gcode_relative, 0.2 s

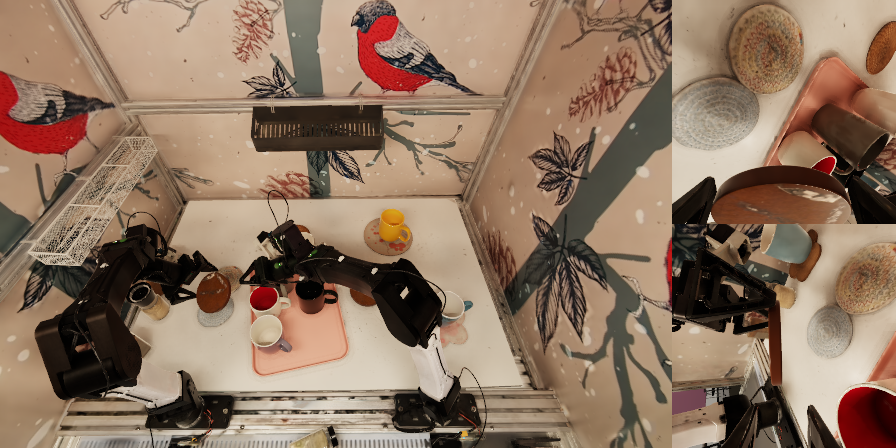R 274 176 169, -11 89 -45, 34 -39 -85, 34. L 290 309 139, 23 -46 -86, 57 -65 50, 91. Camera -127 -65 877, 65 1 -76, -1 -100 -1

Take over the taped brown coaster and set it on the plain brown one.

T1 G91 G1 X-0.3 Y5.1 Z-2.0 A0.2 B0.1 C0.1 S35.5
T2 G91 G1 X0.0 Y0.0 Z0.0 A0.0 B0.0 C0.0 S88.3
